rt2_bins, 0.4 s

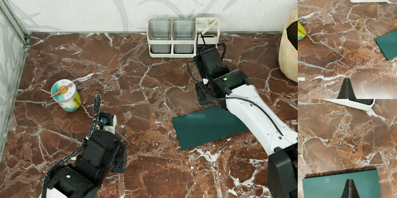R 485 -82 95, 42 5 -90, 23 -97 5, 0. L 297 176 143, 65 -10 -75, -10 -99 5, 0. Camera 0 -3 1043, 43 10 -90, 6 -100 -8

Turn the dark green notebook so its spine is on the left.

0 146 109 121 142 154 116 255 136 60 105 104 158 150 254
